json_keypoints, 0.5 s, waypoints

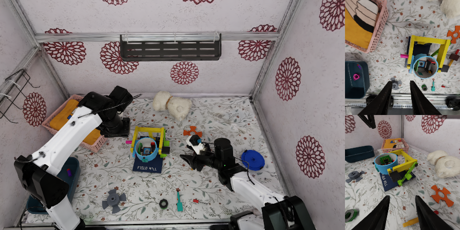R 288 -119 155, 53 76 -38, 83 -56 1, 50. L 324 148 244, 26 1 -97, 2 -100 0, 35. Camera -136 -55 900, 65 -1 -76, -2 -100 0
{"right": {"points": [225.5, -210.7, 200.3, 259.8, -99.4, 155.0, 317.2, -138.7, 155.6]}, "left": {"points": [292.6, 147.1, 360.0, 324.6, 120.5, 244.1, 323.5, 175.9, 244.3]}}

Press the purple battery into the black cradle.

{"right": {"points": [225.6, -210.6, 200.6, 259.6, -99.1, 155.3, 317.6, -138.8, 155.9]}, "left": {"points": [282.1, 316.4, 342.7, 303.8, 295.4, 223.2, 288.6, 349.6, 224.2]}}
